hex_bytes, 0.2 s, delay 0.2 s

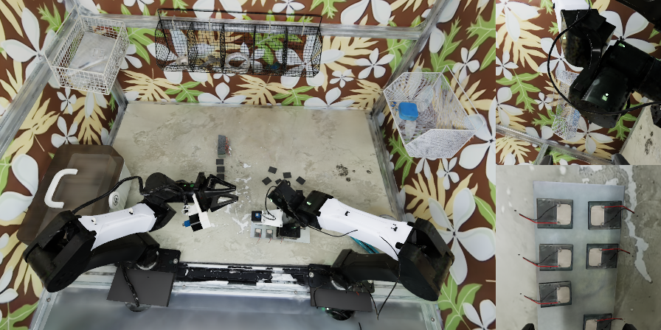R 121 850 295, -20 97 16, 7 -15 99, 52. L -30 652 313, 98 -17 -9, 14 95 -28, 35. Camera 926, 1 85 52, 100 -2 0

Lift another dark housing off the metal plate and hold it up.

7C87AF8F78B37147F783D8008008008008008009EF
